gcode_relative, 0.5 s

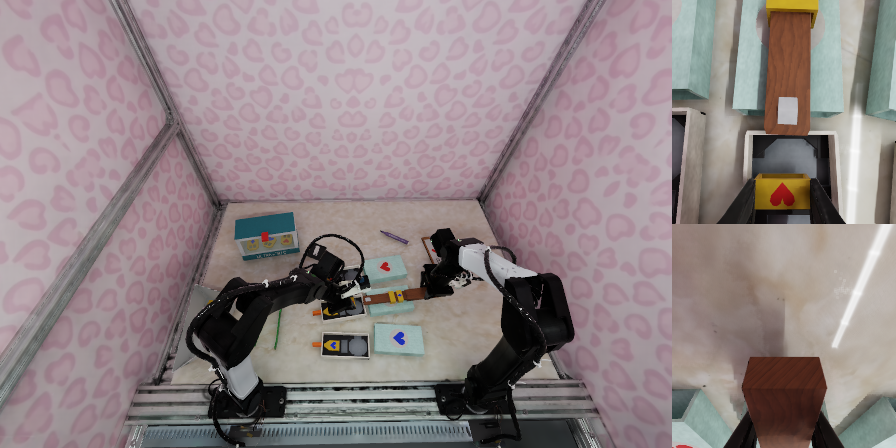R 293 -227 50, -2 21 -98, -99 -12 -1, 34. L 266 18 41, 8 -58 -81, -99 -15 1, 35. Camera -112 66 893, 64 0 -77, -1 -100 0

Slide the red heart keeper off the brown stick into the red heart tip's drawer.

T1 G91 G1 X0.0 Y0.0 Z0.0 A0.0 B-0.1 C0.2 S0.0
T2 G91 G1 X2.6 Y0.6 Z25.1 A0.1 B0.3 C-0.1 S0.0
